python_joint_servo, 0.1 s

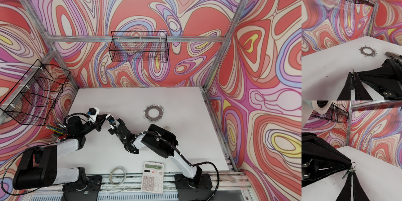R joints 62 132 70 62 23 -8, 339 184 132, 78 62 -1, 62 -77 13, 2. L joints 4 78 21 42 43 11, 344 212 153, 75 -64 -20, -65 -76 2, 6. Camera -121 -65 873, 63 -1 -77, -2 -100 0
right.servo_j([1.079, 2.295, 1.214, 1.089, 0.398, -0.132])
right.gripper.move(0.002)
left.servo_j([0.076, 1.369, 0.363, 0.732, 0.759, 0.186])
left.gripper.move(0.006)

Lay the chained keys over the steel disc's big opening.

right.servo_j([1.076, 2.296, 1.213, 1.088, 0.399, -0.133])
right.gripper.move(0.000)
left.servo_j([0.072, 1.365, 0.365, 0.716, 0.764, 0.188])
left.gripper.move(0.014)
